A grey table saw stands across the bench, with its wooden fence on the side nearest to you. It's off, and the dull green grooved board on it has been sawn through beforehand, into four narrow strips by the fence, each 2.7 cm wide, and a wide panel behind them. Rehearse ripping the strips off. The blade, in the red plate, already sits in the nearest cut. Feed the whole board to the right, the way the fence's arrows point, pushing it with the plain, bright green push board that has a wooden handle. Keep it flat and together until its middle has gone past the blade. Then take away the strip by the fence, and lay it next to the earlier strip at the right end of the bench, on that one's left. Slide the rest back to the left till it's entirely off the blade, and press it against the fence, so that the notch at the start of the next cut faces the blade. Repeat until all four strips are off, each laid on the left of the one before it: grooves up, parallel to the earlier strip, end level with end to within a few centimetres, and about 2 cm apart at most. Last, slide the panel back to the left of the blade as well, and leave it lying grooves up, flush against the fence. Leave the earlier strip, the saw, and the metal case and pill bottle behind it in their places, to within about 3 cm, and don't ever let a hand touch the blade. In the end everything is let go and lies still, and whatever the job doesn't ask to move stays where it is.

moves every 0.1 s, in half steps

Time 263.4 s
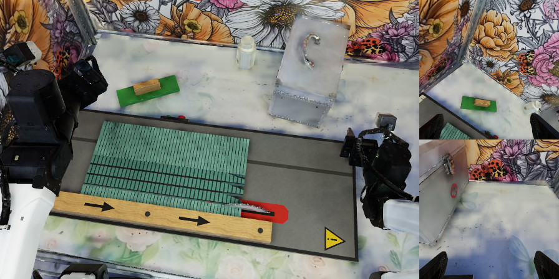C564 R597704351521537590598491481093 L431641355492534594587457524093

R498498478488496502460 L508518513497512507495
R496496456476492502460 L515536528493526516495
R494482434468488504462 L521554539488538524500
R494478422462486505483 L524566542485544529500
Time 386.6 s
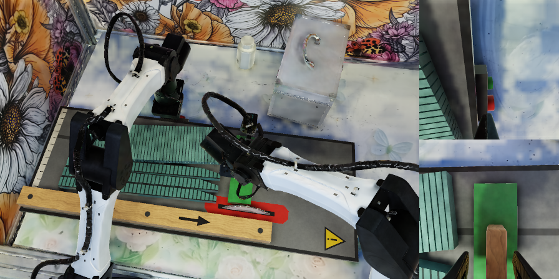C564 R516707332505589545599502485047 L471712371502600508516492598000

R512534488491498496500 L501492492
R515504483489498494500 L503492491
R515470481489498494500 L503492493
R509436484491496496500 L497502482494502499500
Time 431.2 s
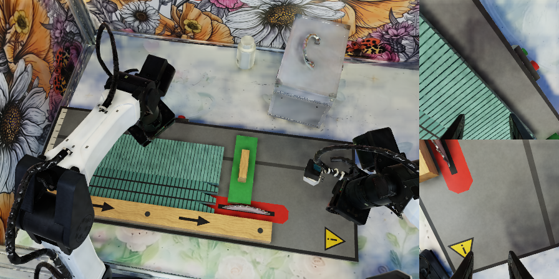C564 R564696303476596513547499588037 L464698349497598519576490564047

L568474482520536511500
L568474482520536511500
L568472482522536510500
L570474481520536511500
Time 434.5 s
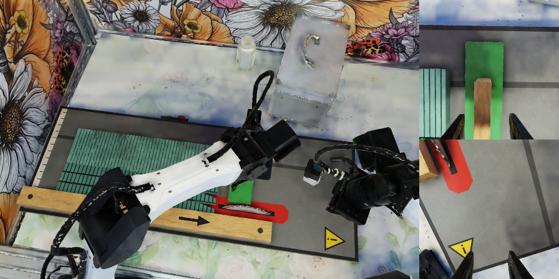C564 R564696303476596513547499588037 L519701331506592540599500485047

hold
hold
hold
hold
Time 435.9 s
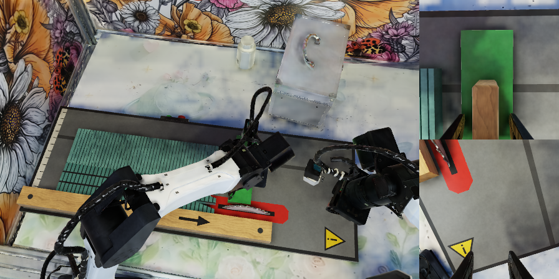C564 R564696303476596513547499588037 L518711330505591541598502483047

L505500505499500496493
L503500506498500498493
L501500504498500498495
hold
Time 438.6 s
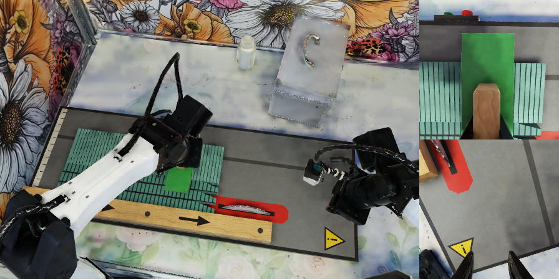C564 R564696303476596513547499588037 L479697335505594534599500485020

L429464525519506493490
L429464525521508492490
L429464525521508492490
L428464527521508494490
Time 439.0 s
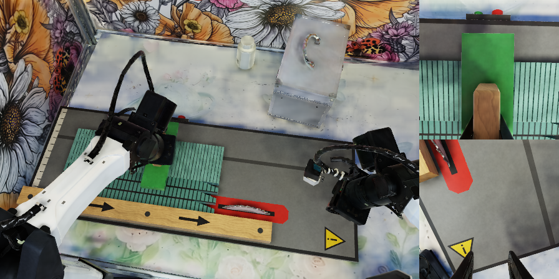C564 R564696303476596513547499588037 L465697337505594534599500486020

L430464527521508494490
L430466529521510494490
L430466527522510496490
L430466527522510496490
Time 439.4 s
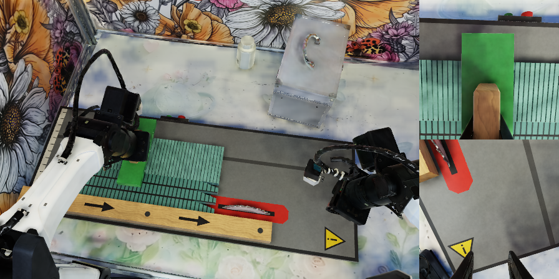C564 R564696303476596513547499588037 L451697339506594535599499486020

L430468529520510498490
L430470529520510498490
L428474531518510499490
L429476535518510499490
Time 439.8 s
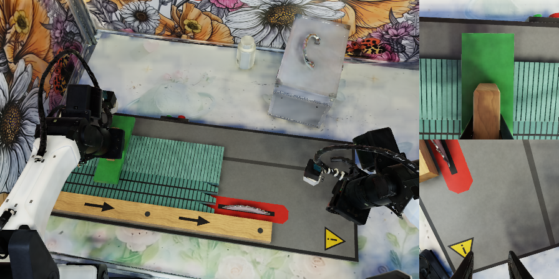C564 R564696303476596513547499588037 L437697341506593535599498487020

L429478535516510499490
L429476535516512501490
L427468537518512501490
L426462538518510501490
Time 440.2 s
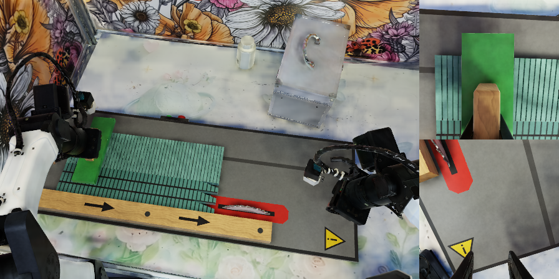C564 R564696303476596513547499588037 L423699342507594534599497487020

L426462538518510501490
L427466535518510501490
L427468534516510501490
L426466532516510501490
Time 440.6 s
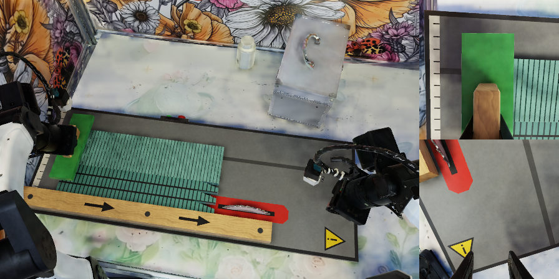C564 R564696303476596513547499588037 L409699344507594534599497487020

L423466534517510503490
L425466534517508505490
L451468531517508505490
L463478533517508505490
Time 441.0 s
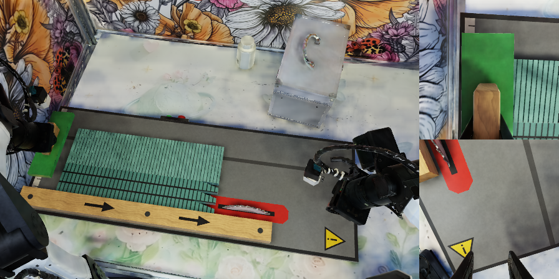C564 R564696303476596513547499588037 L397700346506594535599498488020

L471486534519508505490
L471490540519508505490
L469484540521506506490
L480482536521504506490
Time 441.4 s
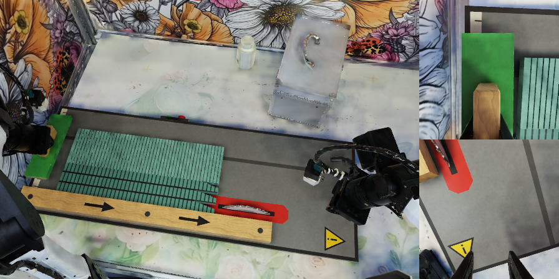C564 R564696303476596513547499588037 L394704347507594534599498486020

L490478534521504506490
L497480529519504505490
L500488522517504503490
L503494518513504502490
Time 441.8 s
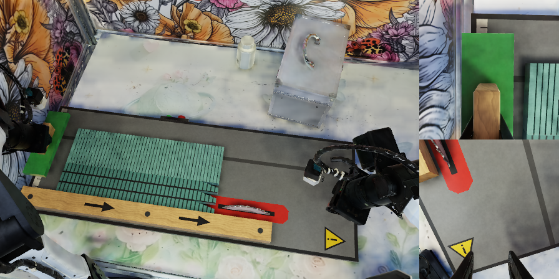C564 R564696303476596513547499588037 L392704348506593537599500485020

L504500513512504500490
L504500513510502500490
L505496515512502500490
L503488516512502500490
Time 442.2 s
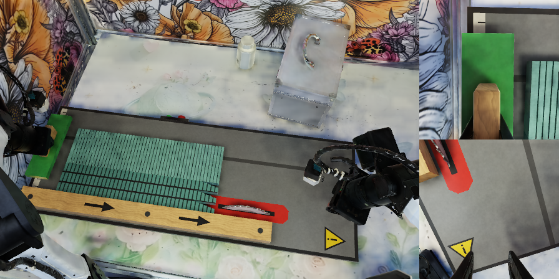C564 R564696303476596513547499588037 L393707348506593536599499485020

L503484518513502502490
L503482518513502502490
L503482516513502502490
L503482516513502502490
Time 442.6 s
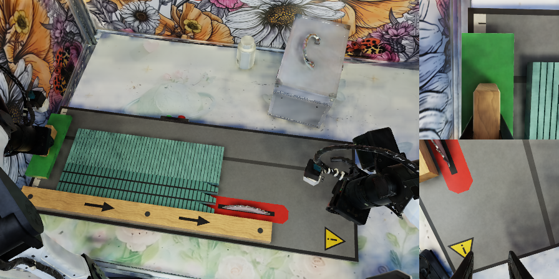C564 R564696303476596513547499588037 L393707348506593536599499485020

L503484516512502500490
L504484511510502500490
L503484508508502501490
L501486504
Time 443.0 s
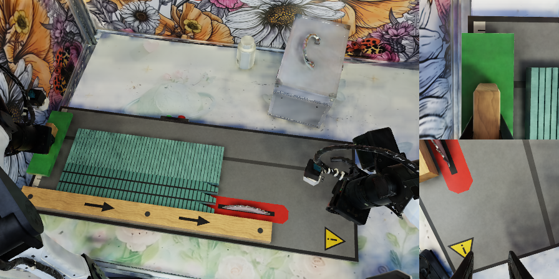C564 R564696303476596513547499588037 L393706350507592539599499484020

L500486502
L500488502
L500492500
hold
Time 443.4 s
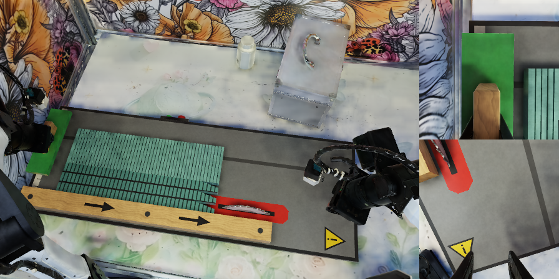C564 R564696303476596513547499588037 L393705350507591541599500484020

hold
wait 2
L501500494504500501490
L504498487509500504490
L507508482507498503490
